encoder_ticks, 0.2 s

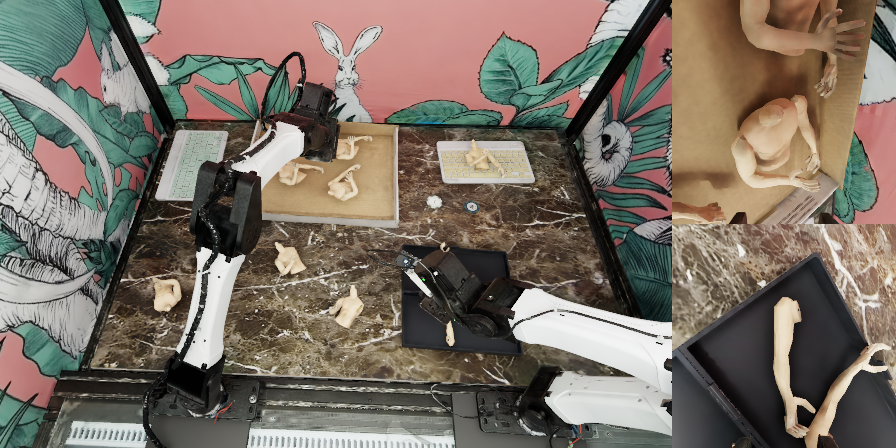R joints 51 71 33 -22 24 -14, 228 -134 75, 60 8 -79, 68 -57 46, 29. L joints -17 138 119 -30 2 -97, 587 97 97, 60 -25 -76, 76 -11 64, 33. Camera -119 46 831, 54 3 -84, 5 -100 -1
2632,2854,2425,1796,2324,1893,29,1851,3616,3402,1702,2069,943,33

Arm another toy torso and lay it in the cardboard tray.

2632,2854,2425,1796,2324,1893,29,1871,3479,3315,1616,2059,1069,32
